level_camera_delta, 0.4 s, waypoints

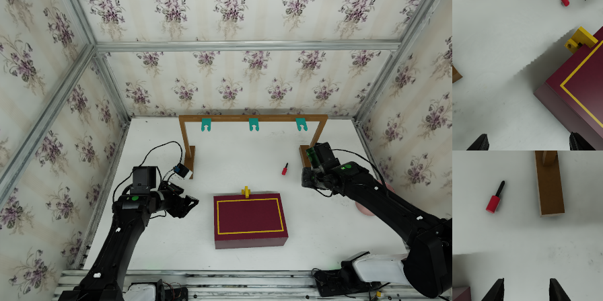R 300 754 457, 5 85 52, 99 0 -10, 38. L -128 731 374, 56 69 46, 74 -17 -65, 67. Camera 891, 0 79 61, 100 0 0

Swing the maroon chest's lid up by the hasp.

R524469449511472500500 L536491515510530489499
